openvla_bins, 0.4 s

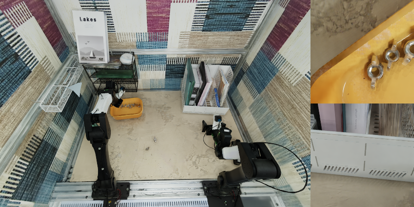R 373 122 929, 0 -60 80, 100 -3 -2, 89. L -283 -3 1037, -1 21 98, 87 49 -9, 21. Camera 904, 0 -62 -79

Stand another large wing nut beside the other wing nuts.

128 128 128 128 128 128 255 128 132 132 125 129 128 63
